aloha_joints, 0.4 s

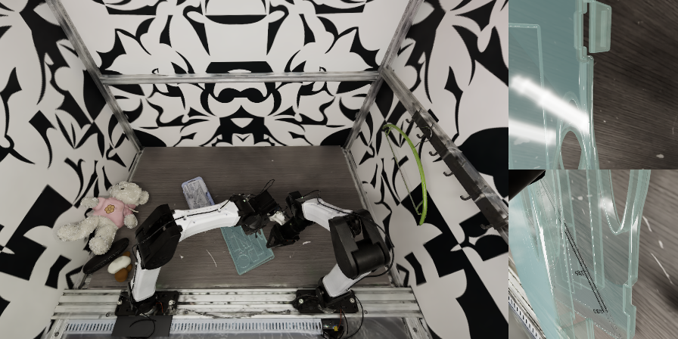R joints 18 93 48 -51 -42 -6, 182 -130 57, -28 60 -75, 26 -70 -66, 33. L joints -57 118 90 -41 -8 -83, 263 -78 66, 28 -20 -94, 41 -86 30, 7. Camera -117 -59 889, 62 0 -78, -1 -100 0
[-1.002, 2.055, 1.564, -0.724, -0.147, -1.456, 0.08, 0.311, 1.627, 0.833, -0.888, -0.725, -0.108, 0.37]

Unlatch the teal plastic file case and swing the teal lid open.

[-1.002, 2.061, 1.561, -0.725, -0.138, -1.445, 0.00, 0.176, 1.896, 0.856, -0.949, -1.035, -0.436, 0.38]
